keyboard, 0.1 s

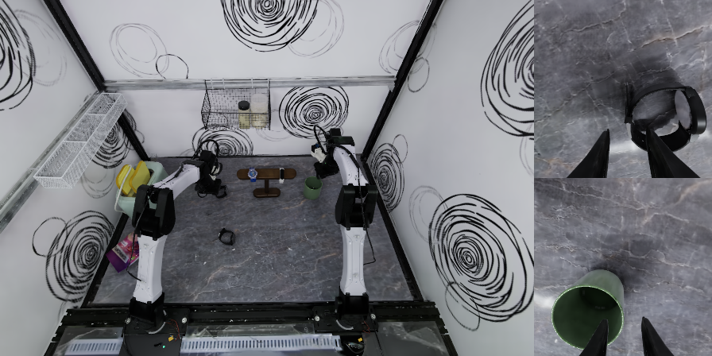R 238 772 667, -10 96 24, 92 0 40, 32. L -250 847 635, 4 96 28, 99 0 -16, 35. Camera 882, 0 76 65, 100 0 0

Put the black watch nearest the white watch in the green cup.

R> a18 r1 s20 k1 e2 x1 L> a20 r12 s15 k1 q1 j2 x1
